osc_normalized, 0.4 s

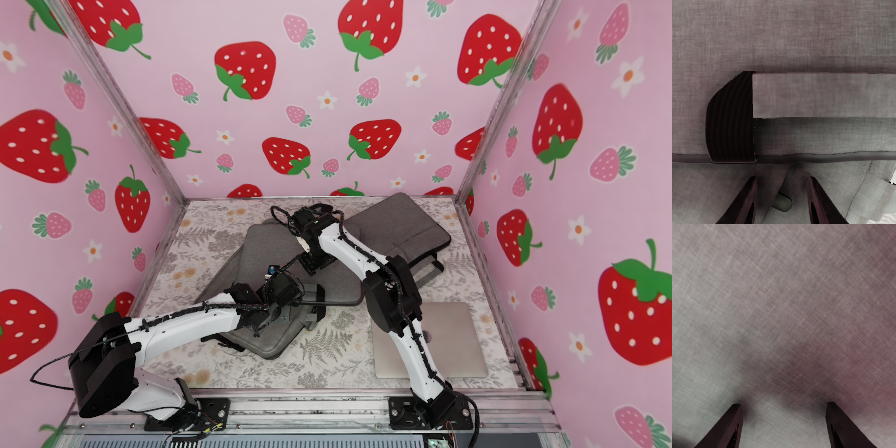R 388 -17 80, 17 10 -98, 59 -80 2, 61. L 250 100 75, 43 2 -90, -3 -100 -3, 36. Camera -92 -88 879, 63 1 -78, 0 -100 -2

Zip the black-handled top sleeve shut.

[0.000, 0.000, 0.000, -0.002, 0.007, 0.000, -0.34, 0.000, 0.000, 0.000, 0.000, 0.000, 0.000, 0.23]
